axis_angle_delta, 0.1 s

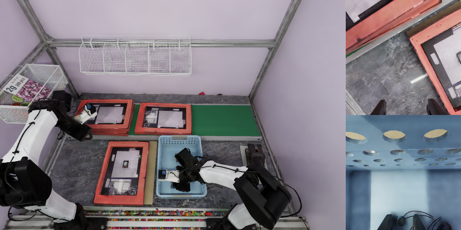R 173 -68 18, -1 51 -86, 100 0 -1, 20. L 330 323 185, 21 -13 -97, -50 -87 1, 47. Camera -108 -61 873, 63 0 -78, 0 -100 1

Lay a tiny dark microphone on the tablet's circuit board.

right position: 0.1 0.0 -0.1; rotation: -0.81 -0.58 -0.07 0.5; gripper: 0.3
left rotation: -0.71 -0.21 -0.67 0.1; gripper: 4.8
